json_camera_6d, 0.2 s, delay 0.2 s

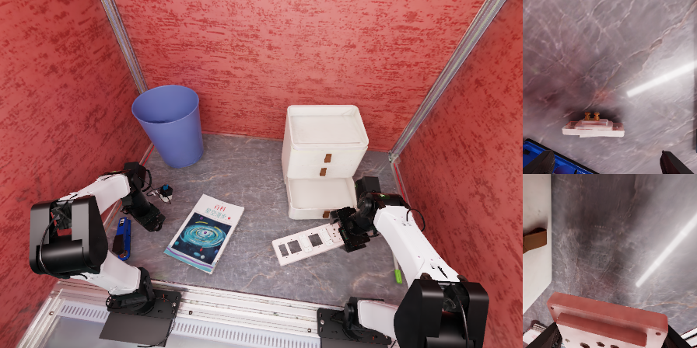R 242 191 754, -22 48 85, 29 86 -41, 70. L -389 166 834, -5 60 79, 81 49 -32, 79. Camera 821, 2 -62 -78
{"right": {"position": [0.242, 0.191, 0.754], "rotation": [0.931, -0.157, 0.330, 0.292, 0.862, -0.414], "gripper": 0.070}, "left": {"position": [-0.389, 0.166, 0.834], "rotation": [0.581, -0.628, 0.517, 0.812, 0.490, -0.317], "gripper": 0.079}}

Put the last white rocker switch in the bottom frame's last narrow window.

{"right": {"position": [0.242, 0.191, 0.754], "rotation": [0.931, -0.158, 0.329, 0.292, 0.863, -0.413], "gripper": 0.054}, "left": {"position": [-0.398, 0.162, 0.835], "rotation": [0.583, -0.626, 0.518, 0.812, 0.466, -0.351], "gripper": 0.079}}
